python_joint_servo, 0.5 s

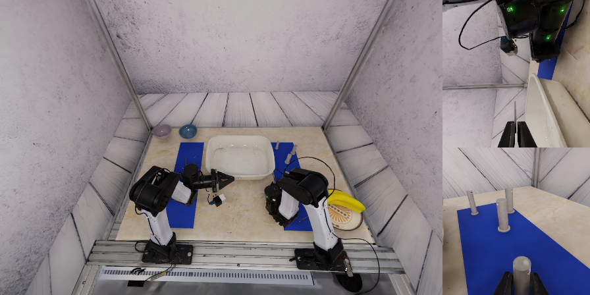R joints 40 126 26 81 69 18, 342 -224 43, 85 -51 -11, -51 -86 0, 14. L joints -19 103 26 71 60 94, 280 50 140, 17 -98 -5, -2 5 -100, 2. Camera -157 50 862, 65 6 -76, 4 -100 -4
right.servo_j([0.703, 2.200, 0.448, 1.408, 1.205, 0.320])
right.gripper.move(0.014)
left.servo_j([-0.334, 1.800, 0.461, 1.242, 1.051, 1.637])
left.gripper.move(0.002)

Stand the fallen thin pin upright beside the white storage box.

right.servo_j([0.702, 2.185, 0.448, 1.361, 1.195, 0.346])
right.gripper.move(0.013)
left.gripper.move(0.000)
